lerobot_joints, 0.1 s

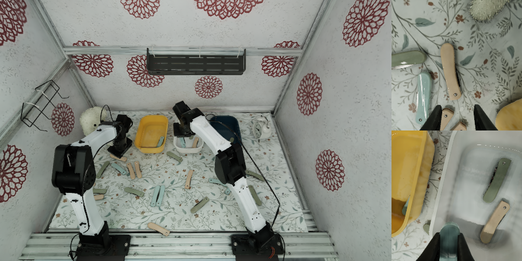R joints 32 141 138 -65 -1 24, 482 12 115, 36 24 -90, 20 -96 -18, 22. L joints -5 114 84 -54 -18 -66, 400 316 66, 15 26 -95, 88 -47 2, 38. Camera -125 -53 879, 64 -1 -77, -1 -100 1
{"right_j1.pos": 32.3, "right_j2.pos": 141.3, "right_j3.pos": 137.6, "right_j4.pos": -64.7, "right_j5.pos": -1.4, "right_j6.pos": 24.0, "right_grip.pos": 23, "left_j1.pos": -5.0, "left_j2.pos": 113.7, "left_j3.pos": 84.5, "left_j4.pos": -54.0, "left_j5.pos": -18.2, "left_j6.pos": -66.2, "left_grip.pos": 40}

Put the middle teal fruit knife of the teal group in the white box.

{"right_j1.pos": 31.5, "right_j2.pos": 142.1, "right_j3.pos": 138.4, "right_j4.pos": -62.6, "right_j5.pos": -1.6, "right_j6.pos": 24.8, "right_grip.pos": 0, "left_j1.pos": -4.2, "left_j2.pos": 112.9, "left_j3.pos": 83.6, "left_j4.pos": -54.8, "left_j5.pos": -20.7, "left_j6.pos": -69.8, "left_grip.pos": 41}
